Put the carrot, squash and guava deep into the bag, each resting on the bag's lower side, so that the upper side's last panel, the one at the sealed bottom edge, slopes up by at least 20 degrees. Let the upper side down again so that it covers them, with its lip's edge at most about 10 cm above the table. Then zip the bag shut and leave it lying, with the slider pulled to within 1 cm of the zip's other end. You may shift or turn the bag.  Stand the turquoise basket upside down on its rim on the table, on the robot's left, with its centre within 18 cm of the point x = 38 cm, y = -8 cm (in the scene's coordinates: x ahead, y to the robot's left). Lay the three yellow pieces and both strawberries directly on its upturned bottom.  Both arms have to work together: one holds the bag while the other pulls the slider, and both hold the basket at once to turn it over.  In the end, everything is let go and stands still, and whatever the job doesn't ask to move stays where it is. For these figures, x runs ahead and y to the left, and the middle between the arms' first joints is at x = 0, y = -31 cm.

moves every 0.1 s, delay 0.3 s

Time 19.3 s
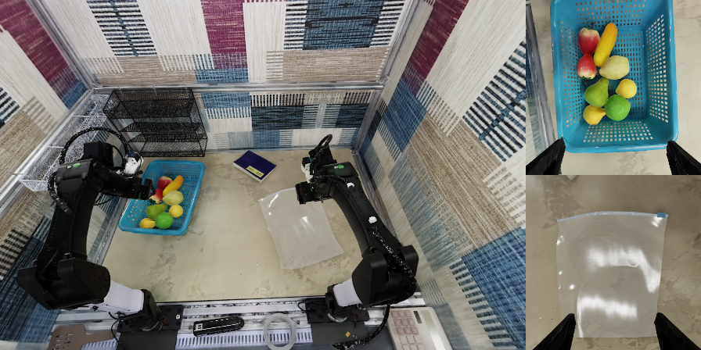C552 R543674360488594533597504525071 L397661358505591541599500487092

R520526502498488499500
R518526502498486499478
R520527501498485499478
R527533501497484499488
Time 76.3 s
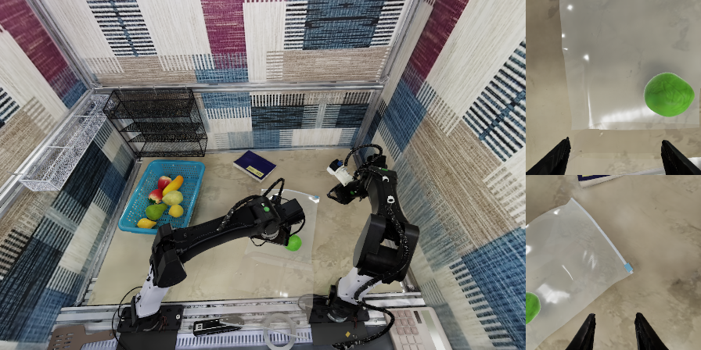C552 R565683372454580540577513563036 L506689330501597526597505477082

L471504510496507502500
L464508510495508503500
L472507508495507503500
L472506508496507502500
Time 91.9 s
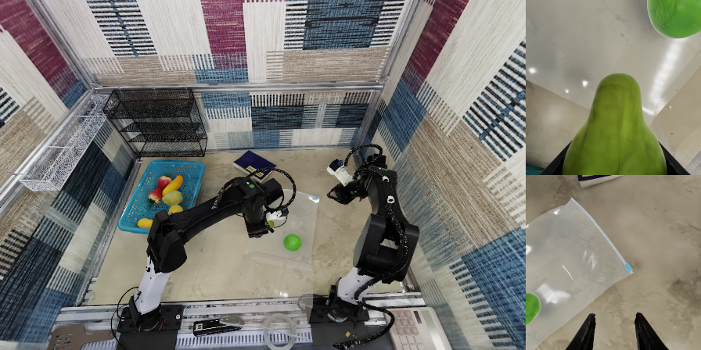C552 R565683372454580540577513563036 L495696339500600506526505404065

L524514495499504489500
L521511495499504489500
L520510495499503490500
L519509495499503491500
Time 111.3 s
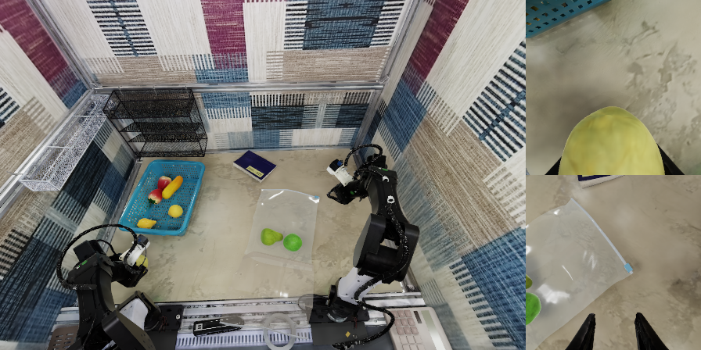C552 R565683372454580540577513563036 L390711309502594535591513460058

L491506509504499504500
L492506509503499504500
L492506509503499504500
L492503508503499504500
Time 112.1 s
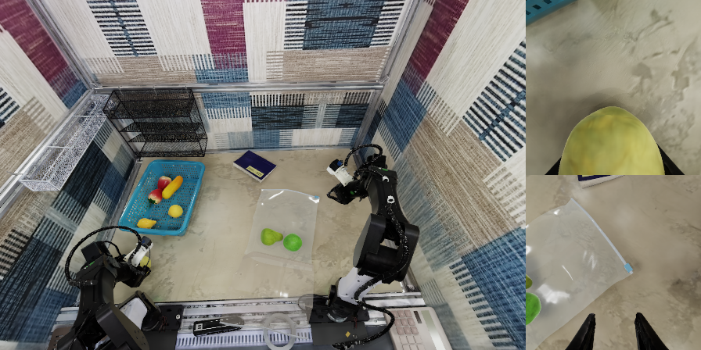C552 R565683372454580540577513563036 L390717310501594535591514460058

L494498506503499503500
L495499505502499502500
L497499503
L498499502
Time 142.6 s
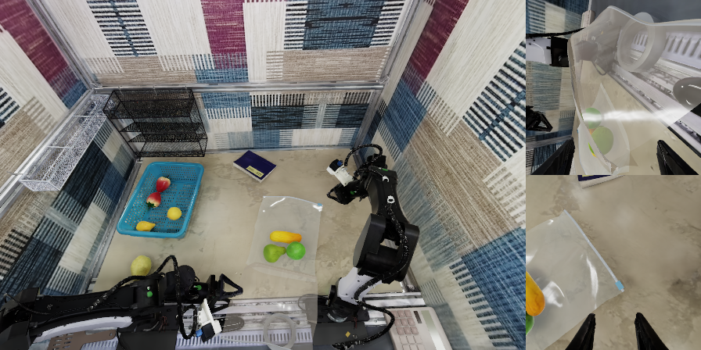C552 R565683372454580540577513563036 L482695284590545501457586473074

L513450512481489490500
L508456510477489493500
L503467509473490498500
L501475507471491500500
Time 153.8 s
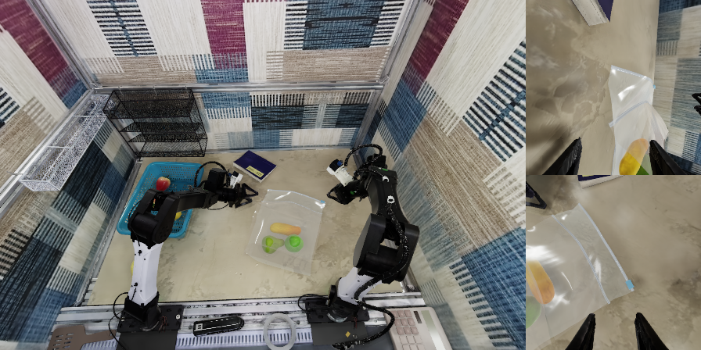C552 R565683372454580540577513563036 L492707382587546517547412496061

L499504500
L499504500
L499504500
L499504500
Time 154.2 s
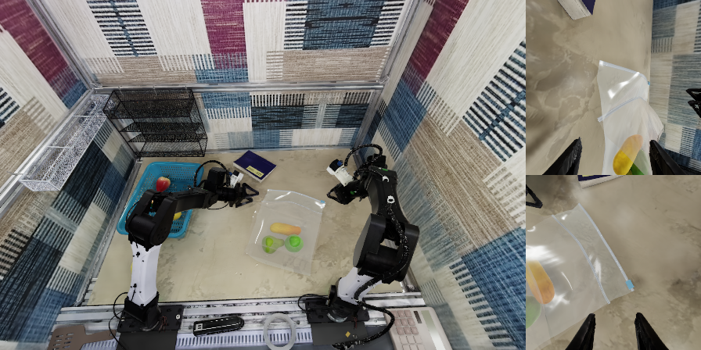C552 R565683372454580540577513563036 L492706381588545517546411495061

L499503500
L499503501
L499503501
L499503501
L506508500
L512513500
L519518500
L523523500
L524519503
L523509507
L523501510503498501500
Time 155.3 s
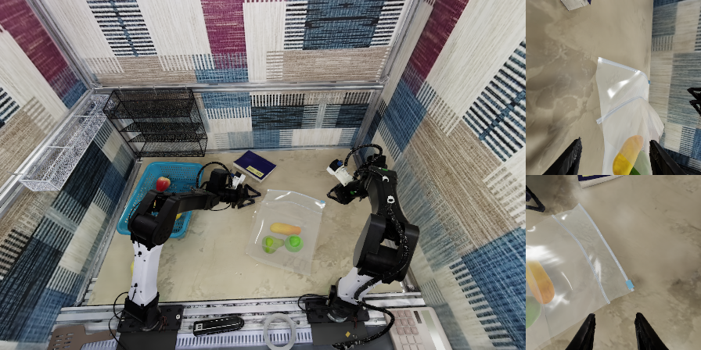C552 R565683372454580540577513563036 L496710379588545514546411497061

L524502509502498501500
L523503508502498501500
L520505507501497501500
L516506507501497501500
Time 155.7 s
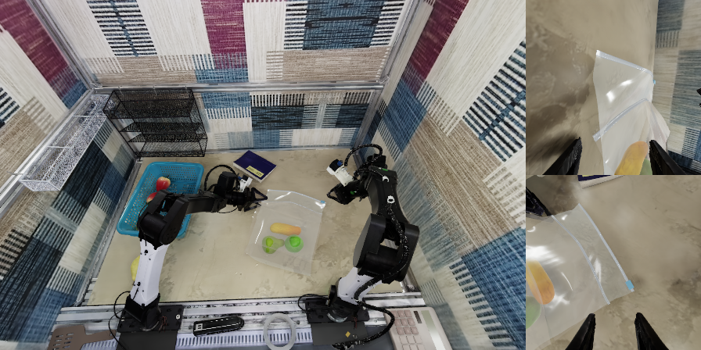C552 R565683372454580540577513563036 L503711379588545514546411496061

L510508508501497501495
L505509508501497501495
L501511508501497501492
L500511508502498501492
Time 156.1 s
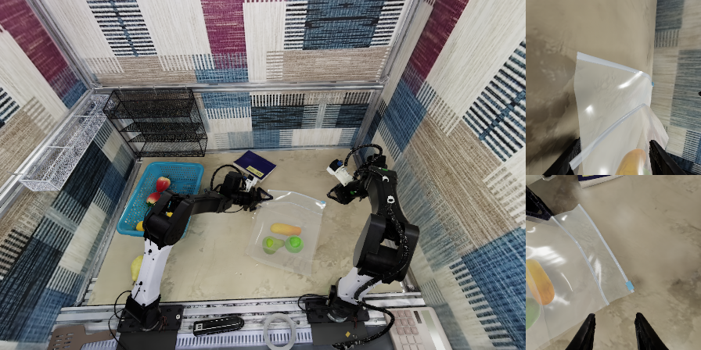C552 R565683372454580540577513563036 L508711379588545514546411496060

L499513508502498501492
L498515507501498501492
L498513507501498501492
L499511506501498501492
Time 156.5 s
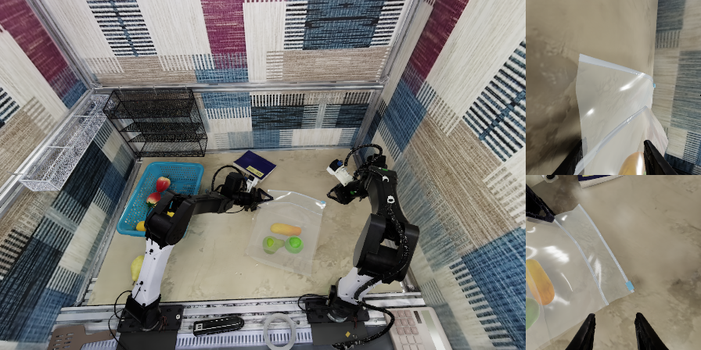C552 R565683372454580540577513563036 L508713379588545514546411496049

L499509505501498502492
L499509505501499502492
L499510505501498502492
L499509505501498502492
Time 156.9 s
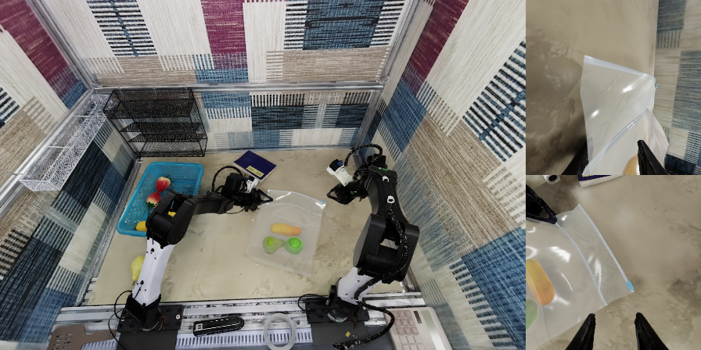C552 R565683372454580540577513563036 L508714379588544514545411496037

L499508504501499501492
L499506504501499501492
L499505503501499501492
L499505503502500501492
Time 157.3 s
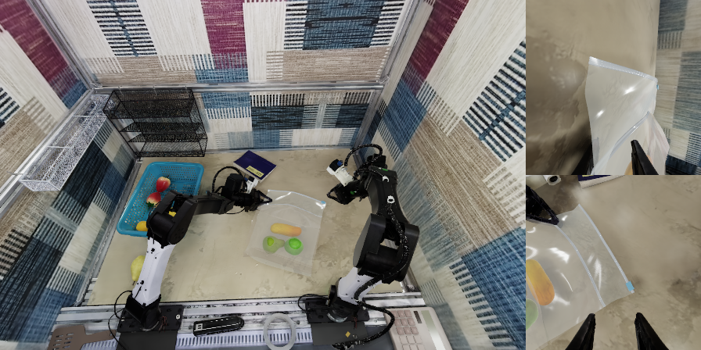C552 R565683372454580540577513563036 L508715380588545515546411496029

L499504503503500502492
L499504502504501502492
L499503502505501501492
L499503502505501501495
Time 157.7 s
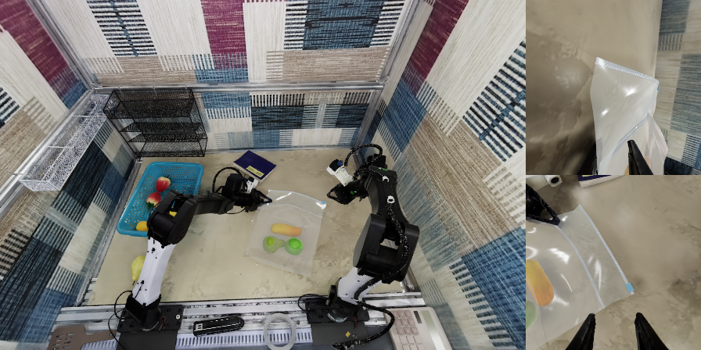C552 R565683372454580540577513563036 L508715380588545514545411500023

L500500499499500500493
L499500499499500500495
L499500499498499500495
L499500499498499500506
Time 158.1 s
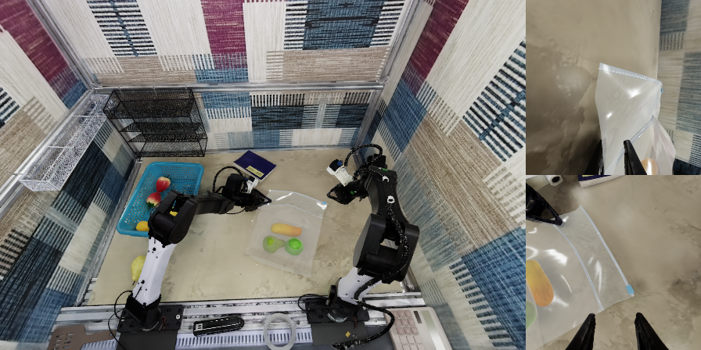C552 R565683372454580540577513563036 L508716381588545516547412494016

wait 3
R500502493500499498500 L499498496498504500500
R501505485500498497500 L499496493498508500500
R501507478499497496500 L498496491498512500500
R501505476500497494500 L498496488499516500500
R502503476500496493500 L499496487499516499500
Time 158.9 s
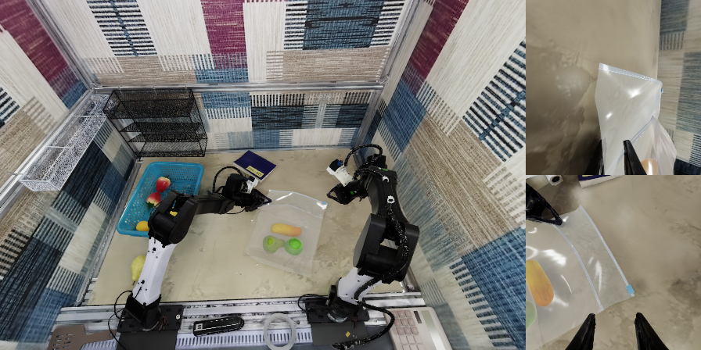C552 R565685370454580539576513563036 L508716381588546515547412494016

R504505475500497493500 L501496486500515498500
R505507474499497493500 L501495487500514498500
R504508473498497493500 L502495488500514497500
R504507473498496493500 L501495489500513497500
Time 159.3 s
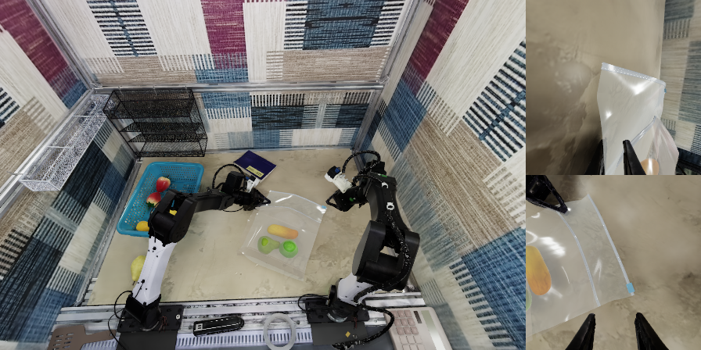C552 R564686364455581537574510567036 L507716379588548506548413491015

R504507473498496493500 L500495489500513497500
R504508472498496493500 L500494489501512497500
R504509472498496493500 L500495490501512497500
R503509473498496493500 L500495490500512497500
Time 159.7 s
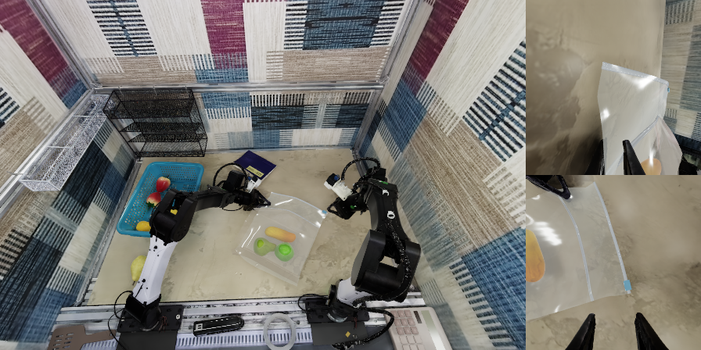C552 R564688357458584535572507569036 L507716377588548498547413488015

R503508476498497494500 L501495491500511496500
R503507479498497495500 L500496492500510496500
R504505485498498496500 L500496493500508496500
R504505487498499496500 L500496494500508497500
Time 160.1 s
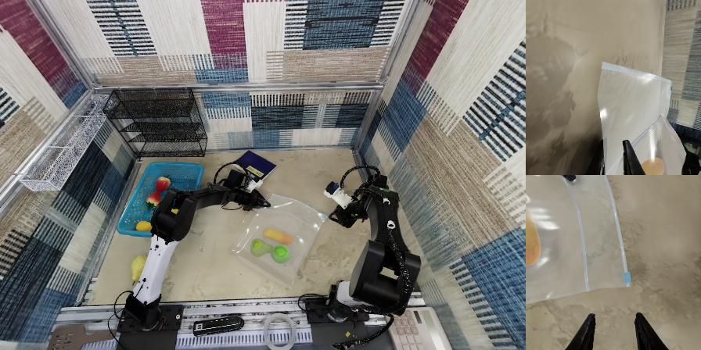C552 R564690350461586533570504572036 L507716375587548491546413484015

R503505486498499496500 L500496494501507497500
R502506485498499496500 L500497494500507497500
R503505484498499497500 L500497494500507497500
R503505485497499497500 L500497495500507497500
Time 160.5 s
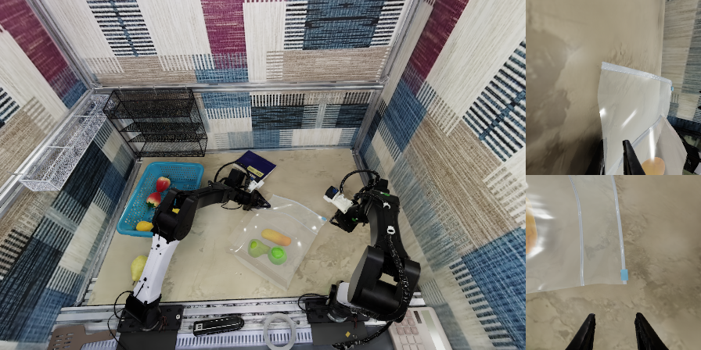C552 R565691347462587532568502573036 L507716374587548487545413482015

R503505487497499497500 L500497495500506497500
R502504490497499498500 L500497496500505497500
R502503492 L500497496500504497500
R502503493 L500497497500504497500
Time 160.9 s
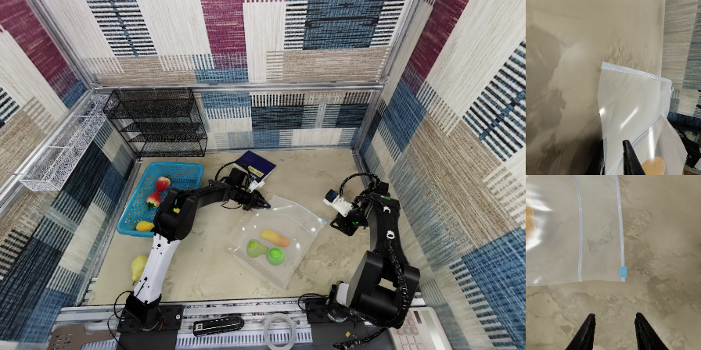C552 R565691345464588532568501574036 L507717374587548485545413481015

R502503493 L500497497500503497500
R502503494 L501497498501502497500
R501503494 L501497499
R501502496 L501498500
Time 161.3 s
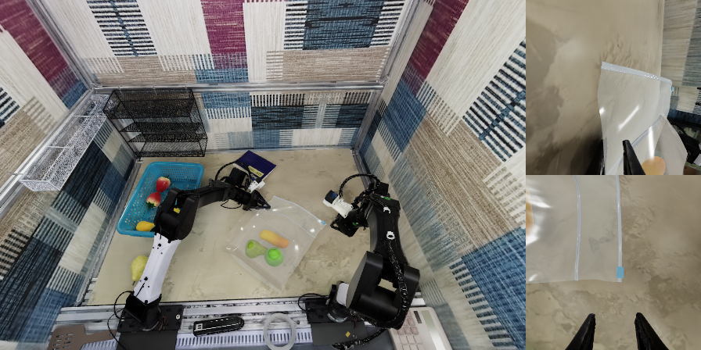C552 R565691344464588531567501574036 L507716373587547483544412480015

R500501497 L501498500
hold
hold
hold
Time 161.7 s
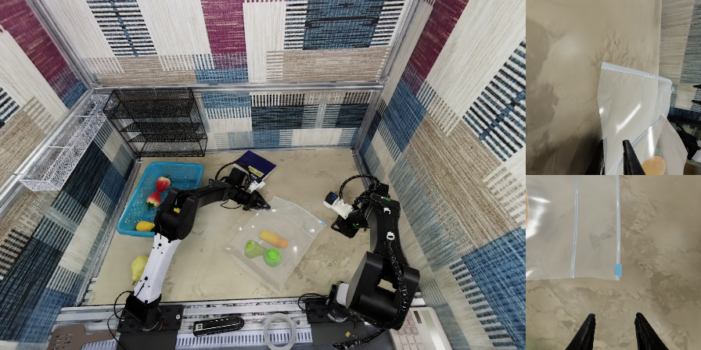C552 R566692343465589530567502574036 L507716372587545481542411480015

hold
hold
R500504503496500506500
R500509505491501512500
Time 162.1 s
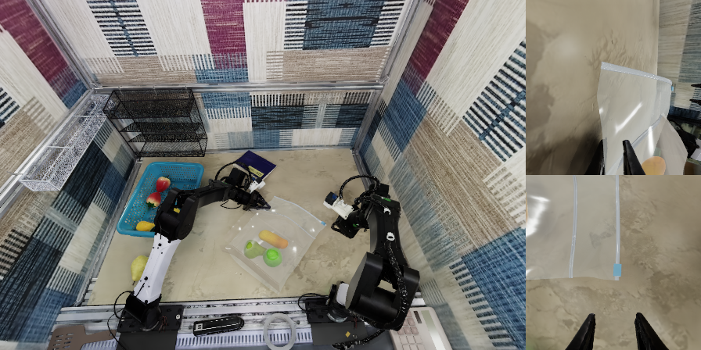C552 R566692343465589530567501574036 L507716372588544481541411480015

R499512508488501518500
R497511512487500522500
R494507512489500524500
R493505512489500525500
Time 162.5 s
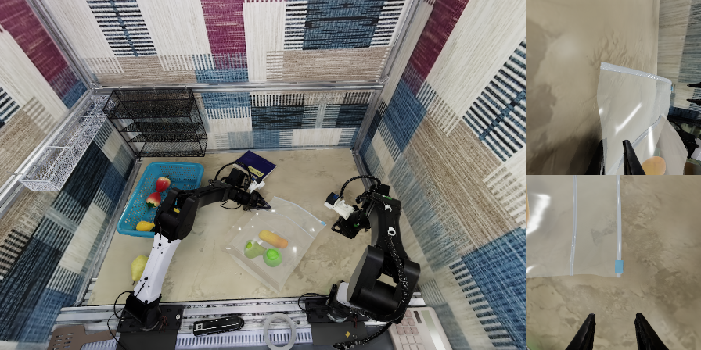C552 R567696343460589522568513572036 L507716372588544481541411480015

R491506509488500525500
R489506507487500526500
R488506504486500526500
R487505501487501526500
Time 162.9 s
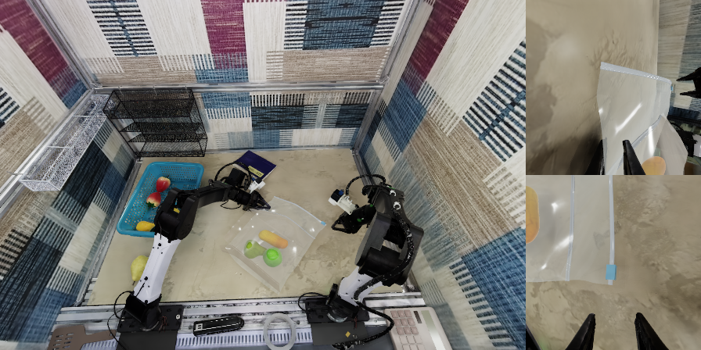C552 R568701347443582511564535568036 L507716372588544481541411480015

R488501500490501521500
R488498498492502517500 L500498501
R489497499494502514500 L500498501
R490499499494502514500 L500498501
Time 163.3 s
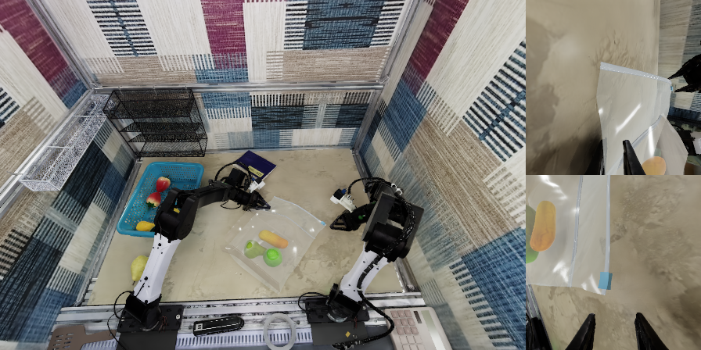C552 R567706348429570500555556562036 L507716373587545482541411480015

R490502499493502514500 L500498501
R491503498492502514500 L500498501
R491500499494502512500
R493496500495502509500 L500498501
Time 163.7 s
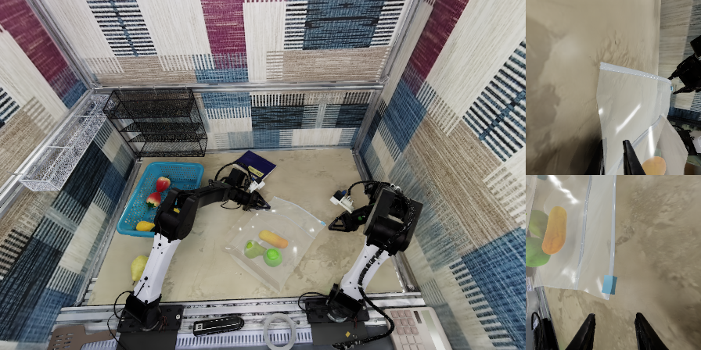C552 R565707347424565498551562560036 L507716373587545482541411480015

R494494501497502507500
R495494501497502507500
R495494500497502507500
R495494500497502507500 L501498500
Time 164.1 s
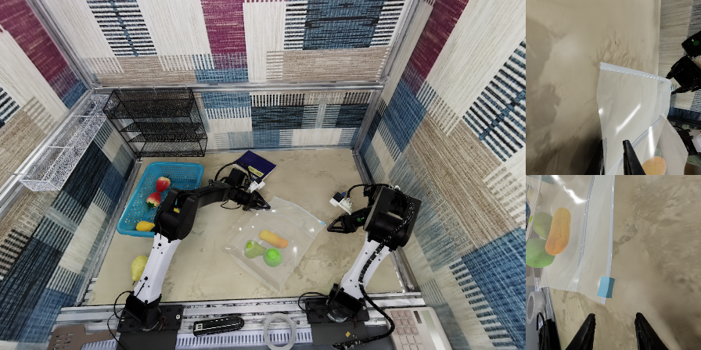C552 R564709347421561495547566558036 L507716373587545482541411480015

R495496500497502506500
R496497499497501504500
R498498499
hold
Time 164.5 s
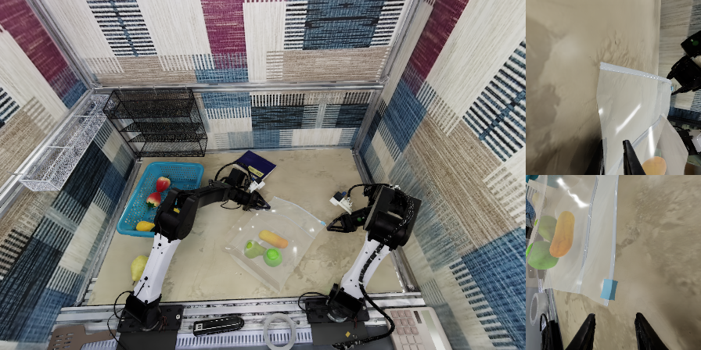C552 R564708347419558496546568557036 L507716373587545482541411480015

hold
hold
hold
R497499498
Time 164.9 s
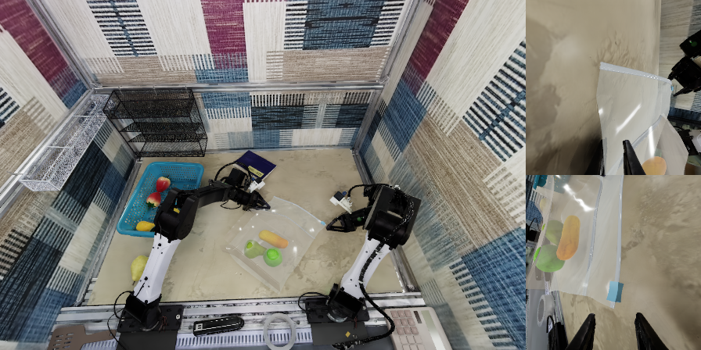C552 R563707347417555495544571555036 L507716373587545482542411480015

R494497496
R491495494
R489493493
R488490496
R487489500503501498500
R490491502503501498500
R492494504503501498500
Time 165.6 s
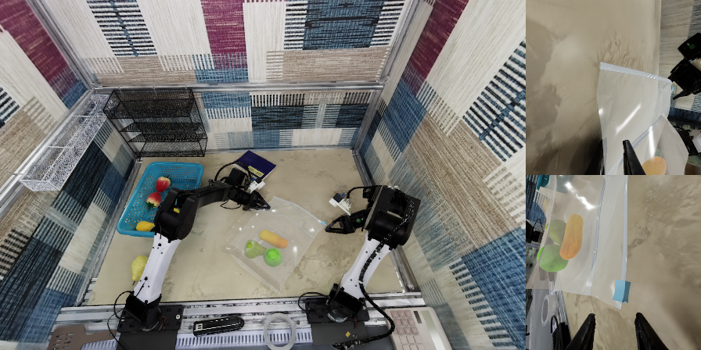C552 R561706345416554494543573553036 L507716373587545482542411480015

R493496505503501497500
R492497507503501497500
R492497508503500497500
R492498509503501497500
